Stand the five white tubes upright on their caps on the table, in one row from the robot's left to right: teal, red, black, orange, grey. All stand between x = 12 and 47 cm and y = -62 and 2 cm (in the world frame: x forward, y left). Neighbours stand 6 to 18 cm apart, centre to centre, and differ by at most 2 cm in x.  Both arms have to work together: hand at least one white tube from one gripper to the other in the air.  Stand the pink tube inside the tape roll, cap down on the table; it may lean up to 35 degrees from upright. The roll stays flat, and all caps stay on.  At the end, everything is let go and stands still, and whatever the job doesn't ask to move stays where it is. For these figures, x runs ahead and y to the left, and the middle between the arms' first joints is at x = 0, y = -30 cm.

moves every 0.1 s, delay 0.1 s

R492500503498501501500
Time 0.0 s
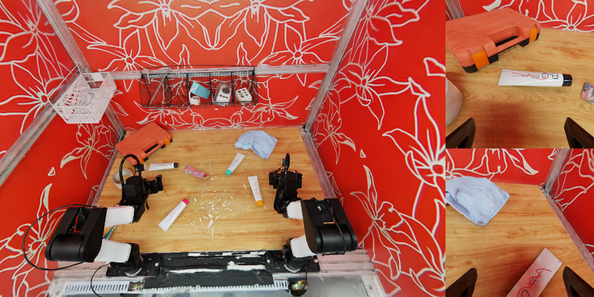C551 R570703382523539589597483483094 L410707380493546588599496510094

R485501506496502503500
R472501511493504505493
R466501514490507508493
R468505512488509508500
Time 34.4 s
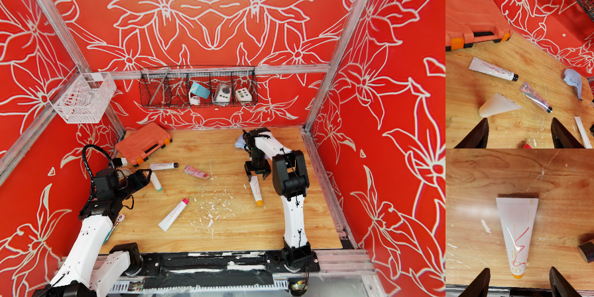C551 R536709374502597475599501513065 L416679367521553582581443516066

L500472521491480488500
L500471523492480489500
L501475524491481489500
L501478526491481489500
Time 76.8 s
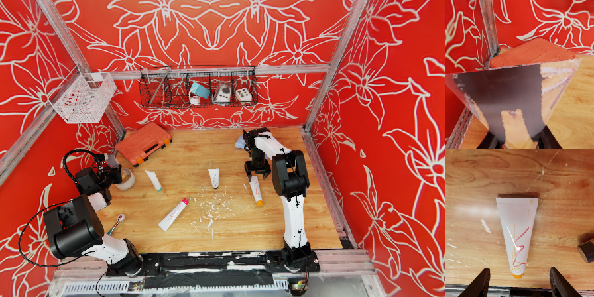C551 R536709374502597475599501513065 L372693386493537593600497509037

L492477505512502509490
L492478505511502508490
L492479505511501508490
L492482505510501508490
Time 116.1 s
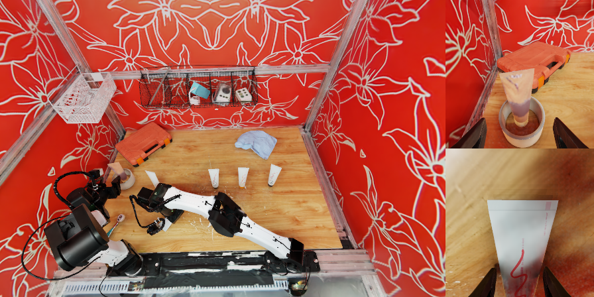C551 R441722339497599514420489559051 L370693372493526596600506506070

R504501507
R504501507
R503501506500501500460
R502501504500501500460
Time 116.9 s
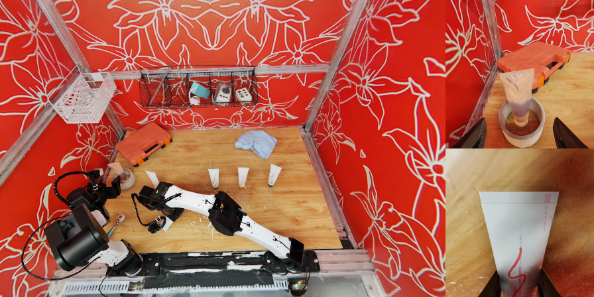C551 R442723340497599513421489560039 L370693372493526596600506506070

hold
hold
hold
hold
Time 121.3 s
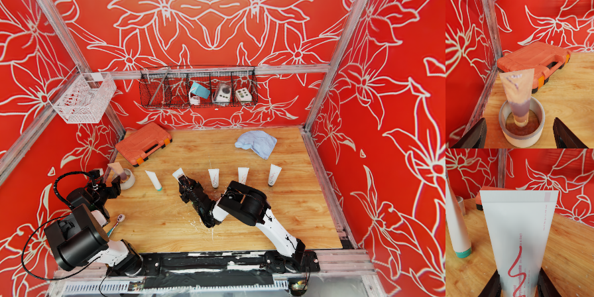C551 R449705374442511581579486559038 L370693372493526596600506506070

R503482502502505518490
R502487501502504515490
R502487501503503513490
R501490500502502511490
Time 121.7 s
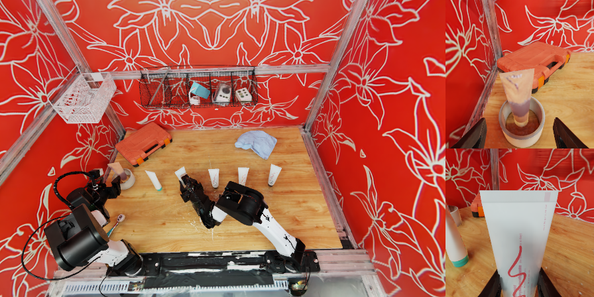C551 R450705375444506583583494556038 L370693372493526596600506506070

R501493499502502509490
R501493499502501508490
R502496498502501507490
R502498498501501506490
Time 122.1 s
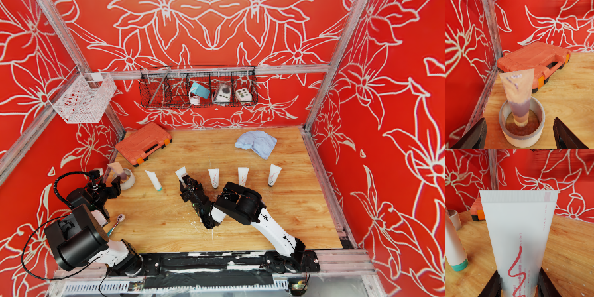C551 R450705375445503583583497555038 L370693372493526596600506506070

R501500498501501505490
R501502498500501505490
R501503498500501504490
R502504497500501503490
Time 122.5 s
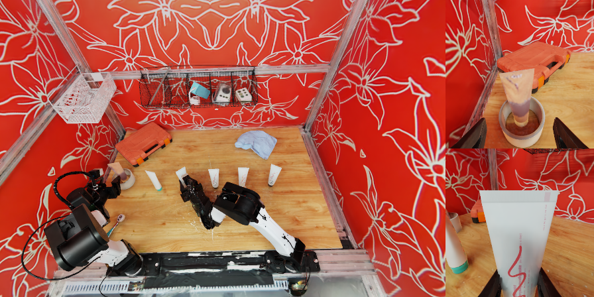C551 R449705376445501584584498555038 L370693372493526596600506506070

R502505497
R503505497
R503505497
R503505497
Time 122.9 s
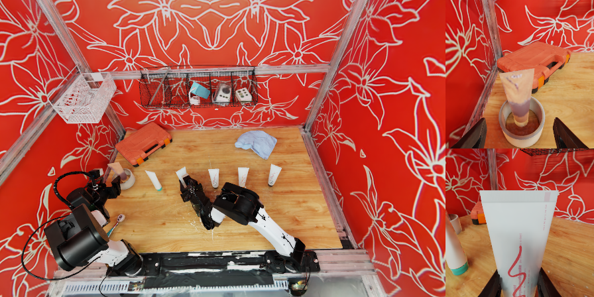C551 R449705376445500584584499555038 L370693372493526596600506506070

R503505498
R503505498
R503505498
R502505498
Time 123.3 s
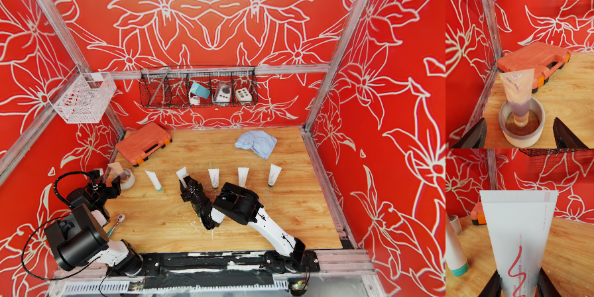C551 R450705376445499584584500555038 L370693372493526596600506506070

R502505498
R502505498
R501505498
R501505498
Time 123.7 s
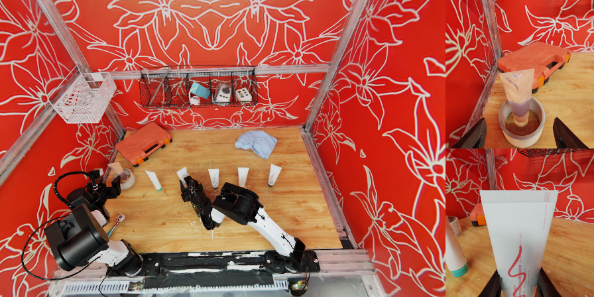C551 R450705376446498584584501554038 L370693372493526596600506506070

R501505498
R500505498
R500505499
R500505499
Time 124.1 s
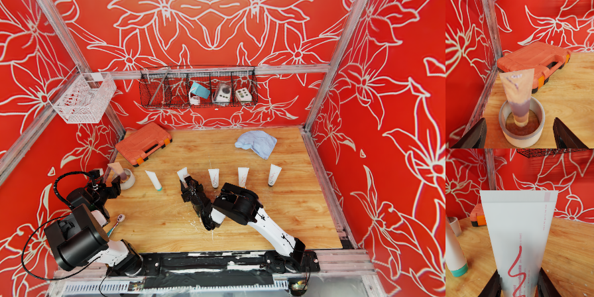C551 R450705375446498584584501554038 L370693372493526596600506506070

R500504499
R499504499
R499502500499500500528
R499499501500500501528
R498498501501500501525
R496481502504499507500
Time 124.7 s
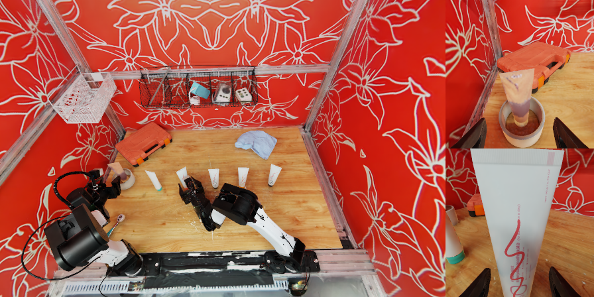C551 R451712375447506584584497554064 L370693372493526596600506506070

R494466503506499511500
R494461504507499512500
R498460498507499512500
R501458492507499512500
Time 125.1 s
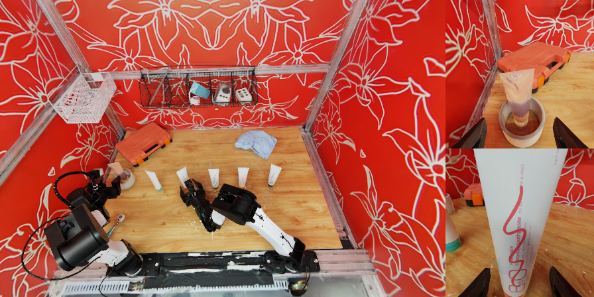C551 R452716374447509584584495554065 L370693372493526596600506506070

R509449479507499512500
R513433471507500514500
R507431479508500514500
R505427485509501516500
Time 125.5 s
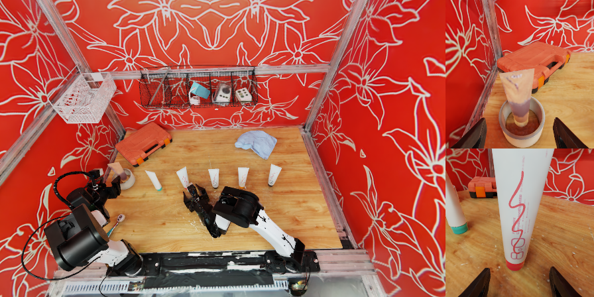C551 R457715366446513583583494555065 L370693372493526596600506506070

R507431488508502516500
R510440488507502514500
R505441490508501515500
R501448497507501514500
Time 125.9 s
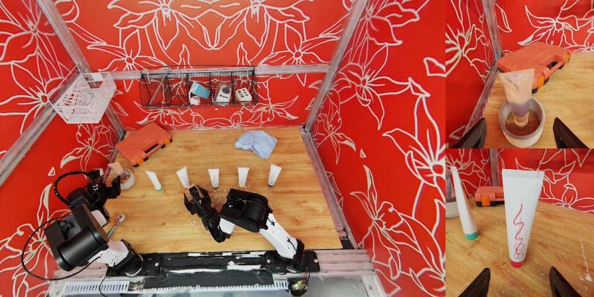C551 R460707361446510584584495555065 L370693372493526596600506506070

R500455501507501513500
R499456502507501513500
R498457502507500513500
R497456502507500514500
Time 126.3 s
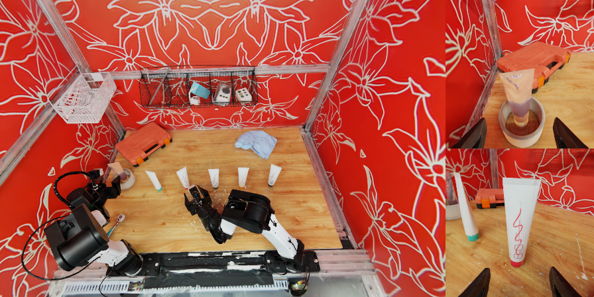C551 R460706360447510584584495554065 L370693372493526596600506506070

R497456502507500514500
R497459502506500513500
R497469502505500510500
R498482502503500506500
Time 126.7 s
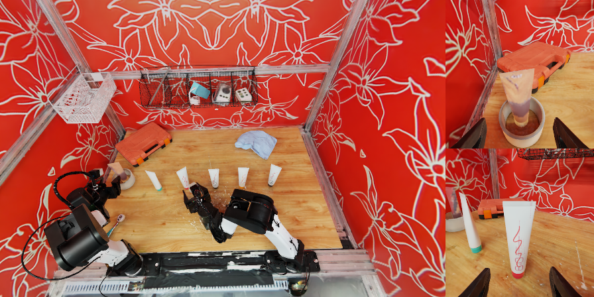C551 R460698360446502584584499554065 L370693372493526596600506506070

R498493502502500503500
R499498501
hold
R500503501
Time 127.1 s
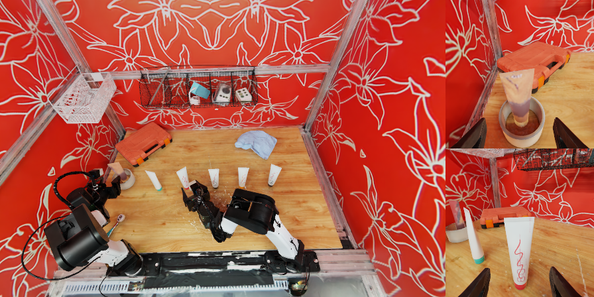C551 R460694360446497584584502554065 L370693372493526596600506506070

R500504501
R500504501
R500504501
R500504500
R500504500
R500504500
R500504500
R499504500
R500504500
R500504500
R500504500
R499504500
R500504500
R500503500
hold
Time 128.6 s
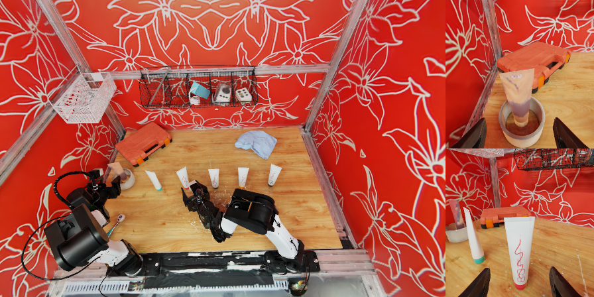C551 R459694360446498584584502554065 L370693372493526596600506506070

hold
hold
hold
hold
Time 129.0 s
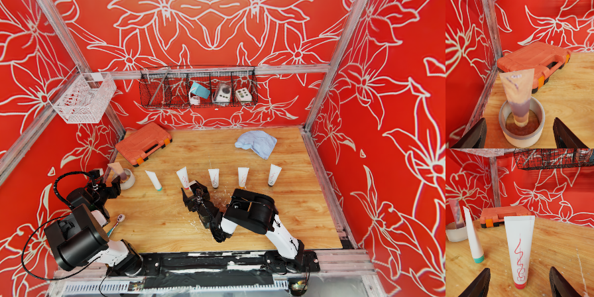C551 R459695360446498584584502554065 L370693372493526596600506506070

hold
hold
hold
hold
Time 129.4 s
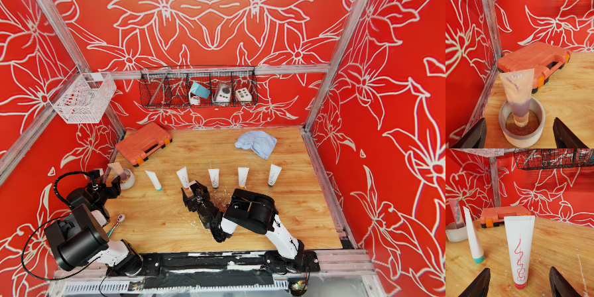C551 R459695360446498584584502554065 L370693372493526596600506506070

done
